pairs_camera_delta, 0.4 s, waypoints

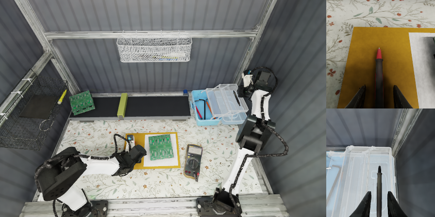R 469 -107 977, 0 -14 99, 100 -5 -1, 21. L -169 244 920, -4 -10 99, 100 -5 4, 37. Camera 891, -1 -63 -78

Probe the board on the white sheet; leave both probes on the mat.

R: position x=+0 y=+11 z=+13 rotation rx=-2.1 ry=-1.3 rz=+0.6 grip=-1 | L: position x=-1 y=+5 z=+2 rotation rx=-0.3 ry=+0.6 rz=-0.4 grip=+1
